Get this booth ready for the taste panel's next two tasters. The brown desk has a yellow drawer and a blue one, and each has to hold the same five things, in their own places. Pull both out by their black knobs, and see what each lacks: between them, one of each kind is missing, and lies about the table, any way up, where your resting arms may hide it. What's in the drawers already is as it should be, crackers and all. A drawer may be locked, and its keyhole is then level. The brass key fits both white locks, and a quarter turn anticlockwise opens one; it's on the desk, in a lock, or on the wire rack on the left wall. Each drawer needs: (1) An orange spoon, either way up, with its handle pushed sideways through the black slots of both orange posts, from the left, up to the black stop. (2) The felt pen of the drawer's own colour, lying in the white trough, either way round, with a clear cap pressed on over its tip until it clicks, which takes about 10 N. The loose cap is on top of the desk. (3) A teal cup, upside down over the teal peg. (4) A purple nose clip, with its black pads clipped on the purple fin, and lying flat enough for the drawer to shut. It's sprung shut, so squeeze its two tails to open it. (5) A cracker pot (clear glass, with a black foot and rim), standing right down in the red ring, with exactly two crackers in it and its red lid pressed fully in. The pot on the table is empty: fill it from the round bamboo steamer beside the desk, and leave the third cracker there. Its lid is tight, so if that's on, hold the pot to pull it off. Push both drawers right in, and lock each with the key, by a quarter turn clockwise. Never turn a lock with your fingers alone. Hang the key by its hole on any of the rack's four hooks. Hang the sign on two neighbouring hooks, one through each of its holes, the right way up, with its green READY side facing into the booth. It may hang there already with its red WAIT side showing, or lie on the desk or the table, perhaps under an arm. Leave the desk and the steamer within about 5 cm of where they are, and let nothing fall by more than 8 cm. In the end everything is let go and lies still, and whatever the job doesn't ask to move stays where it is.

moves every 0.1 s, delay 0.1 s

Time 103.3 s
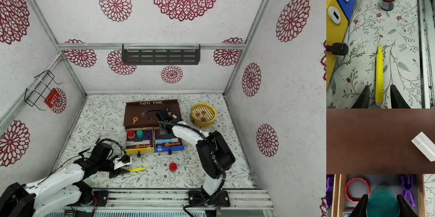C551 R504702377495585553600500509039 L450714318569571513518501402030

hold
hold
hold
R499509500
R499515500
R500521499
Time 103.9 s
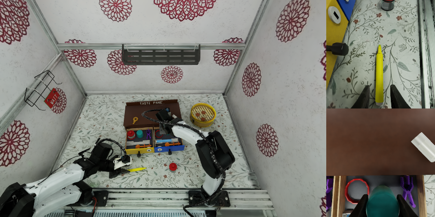C551 R504702378495584553600501508039 L450714318569571513518501402030

R502520496
R504521494
R504519494
R504518494
R504519494497500498490
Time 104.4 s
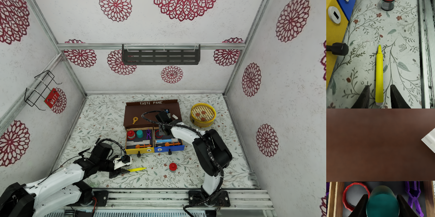C551 R503706379494584554600501508039 L450714318569571513518501402030

R504519494497500498490
R505519493
R505517493
R504515493
R503513494
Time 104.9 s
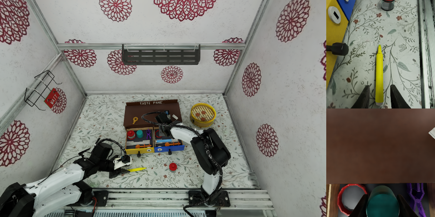C551 R503709379495584554600501508039 L450714318569571513518501402030

R503512494
R503512494
R503512494
R502511494
R502505495
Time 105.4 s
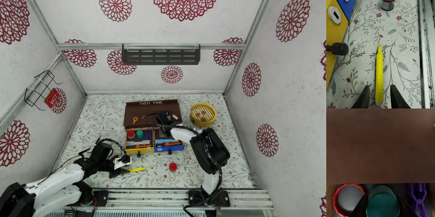C551 R504712378496585553600500508039 L450714318569571513518501402030

R501502497
R501502496
R501502497
R501502497
R501502497
R501502497
R501501497
R501501497
R501502497
R501502497
R501501497499499500514
R501501497499499500507
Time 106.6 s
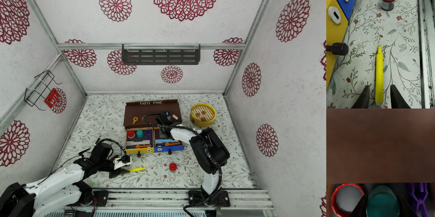C551 R504712378496585553600500508040 L450714318569571513518501402030

R501501498
R498494504
R497491507504500501500
R497491507504500501500
R497491507504500501500
R498477504503500501500 L505509501
R498463501503500501500 L510519502
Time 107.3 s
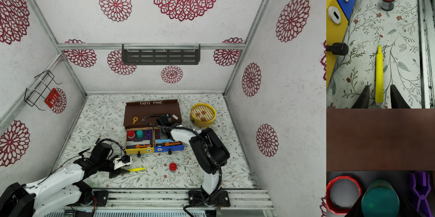C551 R505715375496587550600500508046 L450714318569571513518501402030

R500450504502497500500 L510521504
R503445506500493500500 L509517508502497500500
R506455504497492498500 L509506513505497498500
R514465505493486496500 L509504512505497498500
R519471508490482494500 L508506511504497499500
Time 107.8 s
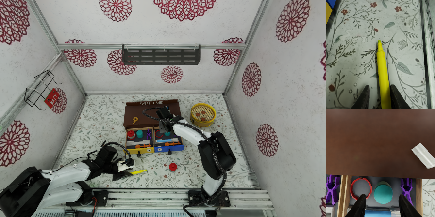C551 R504697379492585553599501515046 L453722317568572509516497401030

R520476512488477494500 L506504509503498499500
R517483513488475493500 L503501508503498499500
R514498510485472492500 L501499507503498499500
R514509506483472492500 L500500505
R510512500486478494500 L499500505
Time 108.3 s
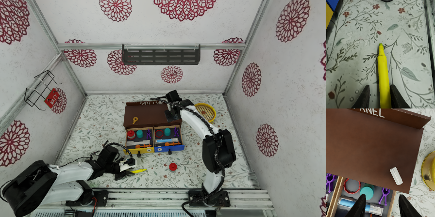C551 R511684388486589544593496538046 L454723318569571511517499401030

R510510500487480495484 L499500505
R508509500488481496484 L499500504
R507507505489482497492 L500501502
R508509501491487498500 L500500501
R507511498491489498500
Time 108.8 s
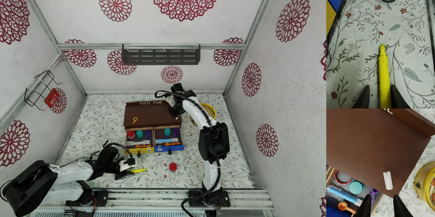C551 R514685392483593532582495558031 L454723319569571513518501402030

R505511497491490499500
R505510501491490499500
R507511502491491499500
R507512501491491499500
R506511499492492499500
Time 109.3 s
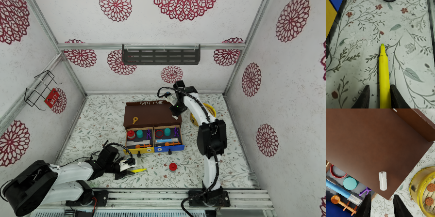C551 R516685394483595526575495566031 L454723319569571513518501402030

R504510497493494500500
R502509495493497501500
R501509495494498501500
R501509496494499501500
R501509497494500501500
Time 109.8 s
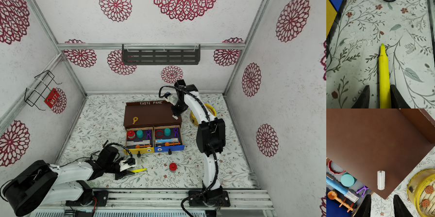C551 R517686394483596523570496572031 L454723319569571513518501402030

R501509497494500501500
R501508497495500501500
R501506497497500501500
R500501498
hold
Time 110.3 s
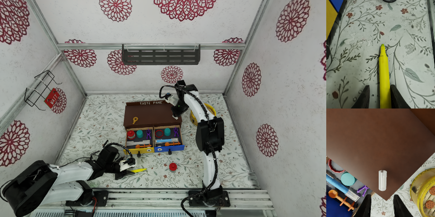C551 R517688394482597518570500572031 L454723319569571513518501402030

hold
hold
hold
L500500500500500500476
L500500500500500500476
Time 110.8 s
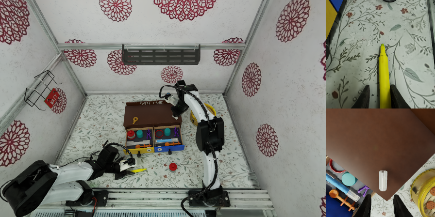C551 R517688394481597518570500572031 L454723319569571513518501402030

L500500500500500500489
L500500500500500500493
L500500500500500500493
L500500500500500500493
R500510502 L500488500
R500518503500501500500 L500479500
R499520504 L501476501
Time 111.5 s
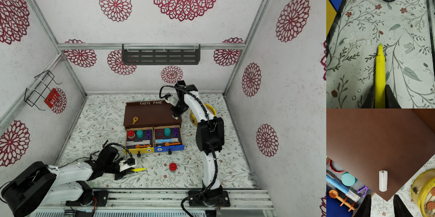C551 R517690394481597517570501572031 L454722319569571513518501402014

R499515506 L502477503
R498510508 L500482500497500502490
R498509507 L499484499497500502490
R498509505 L500484500
R499509505 L501486500
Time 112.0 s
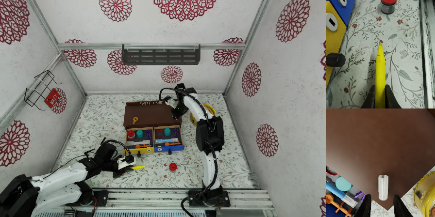C551 R517694394481597517570501572031 L454714319569571514518501402014

R499508504 L501488501
R499510504 L502490502
R499513503 L502492503
R498515503 L503493503
R499513503 L504492504
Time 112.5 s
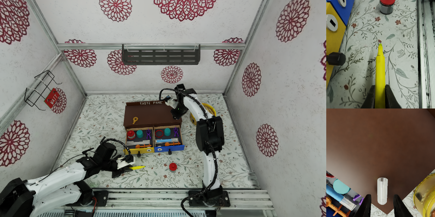C551 R517695395481596518570500572031 L453712318568572512518499402014

R498510503 L504492505
R498508503 L504492505
R499508503 L504493505
R499509502 L503495502
R499508502 L501498501
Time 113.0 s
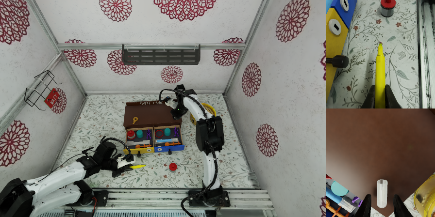C551 R517696395481596519570500572031 L454711319569572513518500402014

R499508501
R499505500
R500502500
hold
hold
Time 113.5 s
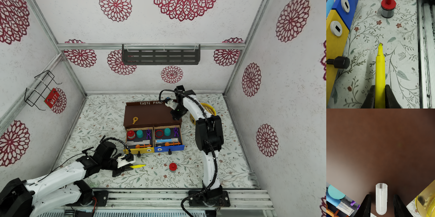C551 R517699395481597518570501571031 L454711319569571513518500402014

R500500500500501499476
R500500500500501499476
R501500500500501499488
R501500501500500499493
R501500500500500499493
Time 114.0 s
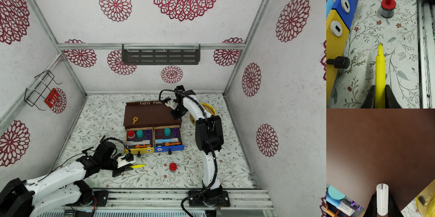C551 R517699395481597518571501571014 L454711319569571513518500402014

R501499500500500499493
R500484499
R500469498
R500469498
R495473484504495499490
R492482467505490497490
R489481458507487497490
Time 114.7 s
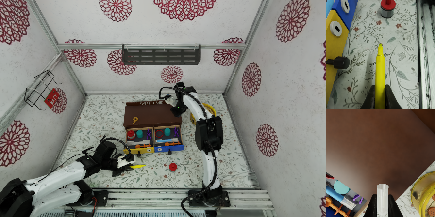C551 R517694394483597518570499571014 L454711319569571513518500402014

R484472461513484498490
R483470466517484499490
R486476468516484499490
R486481468516484498490
R485483468516484498490
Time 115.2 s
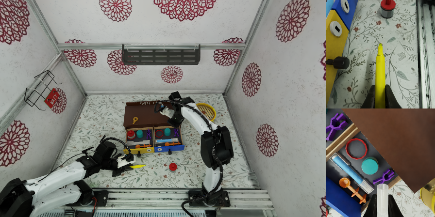C551 R512691376484596522556491582014 L454711319569571513518500402014

R485484469515484498490
R485482468516484499490 L504493502496501500490
R485483468516484499490 L508487504493502499490
R487484468515485499490 L510482506491503499490
R486484467515485499490 L510481505488504499490
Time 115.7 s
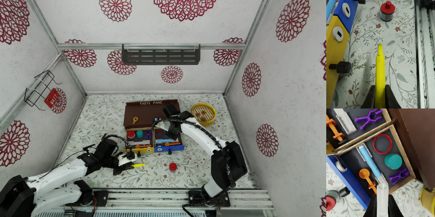C551 R507690361483594529540479589014 L456709320569572510517498401014

R486485467515485499490 L509481502485505499490
R487486467514486498490 L508482500484505499490
R487486467514486498490 L508481498483506499490
R487487467515486498490 L508481497482506499490
R489488467514487499490 L508482496483506500490
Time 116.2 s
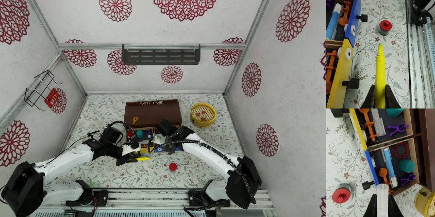C551 R501687344480591537519466592014 L461699325571570498513484402014

R491488471513489499490 L508482495482506500490
R492488477512492500490 L507483494482505500490
R494490482510494501490 L505485494483505500490
R497492486508496501490 L502488493485504500490
R499492494506499502490 L501491492487503500490
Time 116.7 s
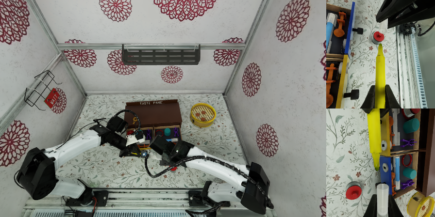C551 R495686330476587544499455589014 L467689329571567480506466406014

R500492499505501502490 L501492492488503500490
R501492502504501503490 L501493493489503500490
R501493502503501503490 L501494494490502500490
R501493501503501503490 L500494494490502500490
R500493500502500503490 L501494495491502499490
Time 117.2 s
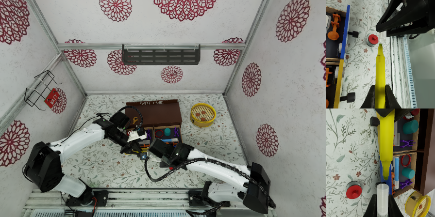C551 R495685329476586546498452588014 L469686329571565472503458409014

R500494500502500503490 L501493496491502499490
R499496500 L500496495493502499490
R498499500 L499498495494501499490
R497500500 L498500495495501499490
R497500500 L498500496496500499490
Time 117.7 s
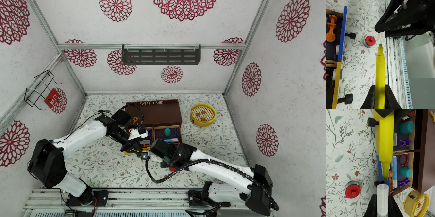C551 R496684329475584548500450587014 L470684329570564468502454411014

L499500496496500499490
L499500497497500499490
L499500497497500499490
L499500497
R500501499 L500501498
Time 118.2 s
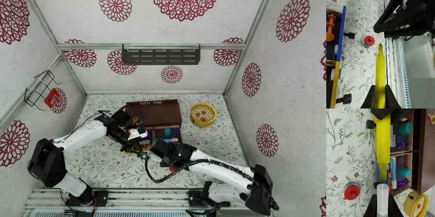C551 R495683329474584548500450587014 L469684329571563467501452412014

R501501499 L500501498
R500501499 L500501498
R501501499
hold
hold
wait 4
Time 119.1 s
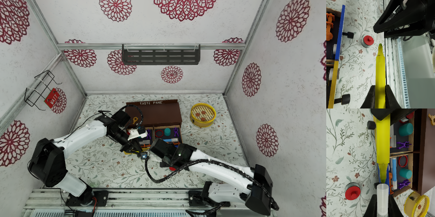C551 R495684329473584548500451587014 L469684328571562466501451413014

hold
hold
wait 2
R497499500
R495499500
R492499501
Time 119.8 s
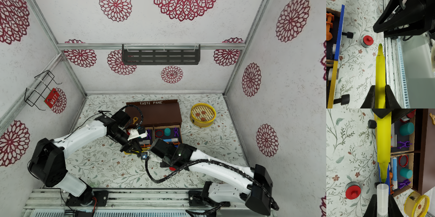C551 R495684329474584547499451587014 L469684328571562466501451413014

R489498501
R487495502
R483490503502501504490
R481487504503502506490
R481486505503502506490
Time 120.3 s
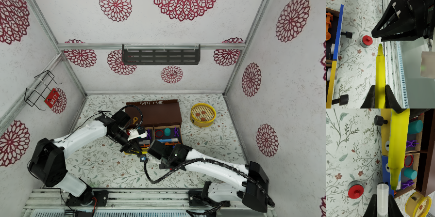C551 R494687327478587545495453588014 L469684328571561465501450413014

R485487505503502506490
R488487506503502505490
R490487506504502505490
R490487506504502505490
R491487506504502505490
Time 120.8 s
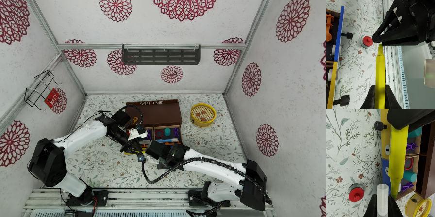C551 R492687327477586545496453588014 L470684328572561466500450413014

R491488506503503505490
R492488506503503504490
R494489506503502504490
R494490506504502504490
R495490506504501504490 L498501499
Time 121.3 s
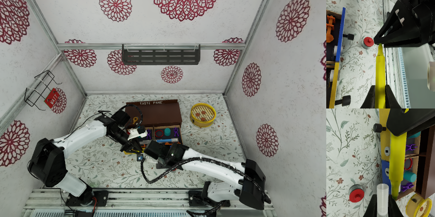C551 R491686327477586545497453588014 L470683329572561467501451413014

R496492506503501503490 L499501499
R496492506503501503490 L499501499
R496493505503501503490 L499502498
R497494504503500503490 L499503497
R498496504503501502490 L498503497
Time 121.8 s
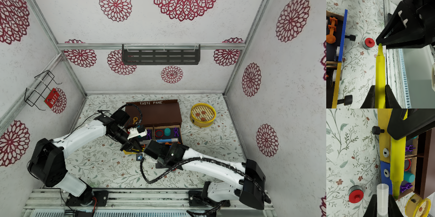C551 R491685327476586545498453588014 L470683330573561468501452412014

R499496504 L498503496498501503490
R500497503 L498504496498501503490
R501498503 L498505496498501503490
R502498502 L498506495498501503490
R502499502 L498505496498501503490
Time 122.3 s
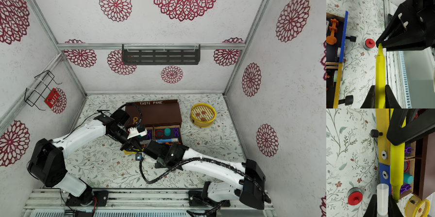C551 R490684328474585546498452587014 L470682330573561468501453412014

R502499502 L498505496498500503490
R502499502 L498505496498500503490
R502499502 L498505496498500502490
R502499502 L498505496498500502490
R502499502 L498505496498500502490
R502499502 L498505496498500502490
R501499502 L498505496498500502490
R501499502 L498505496498500502490
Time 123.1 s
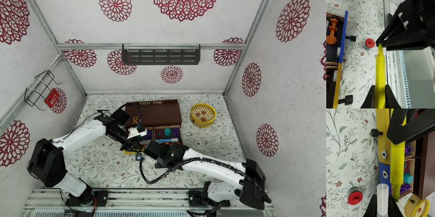C551 R490684328475585547498451587014 L470682330573561468501453412014

R500499502 L498505496498500502490
R500499502 L498505496498500502490
R505499502 L498505496498500502490
R510499502 L498505496498500502490
R512499502 L498505496498500502490
R509500502 L497506497498500503490
R507500501 L496507498499500503490
R506501500 L496508498499500504490
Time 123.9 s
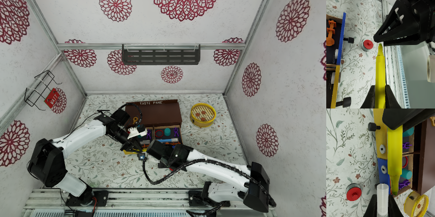C551 R494684328475584549500450587014 L470681329574559467499452412014

R507501500 L496508499499500504490
R508501500 L496508499499499504490
R506501499 L496509499499499505490
R501502498498497501490 L496509500499499504490
R500517485490492496490 L503496510503498496490
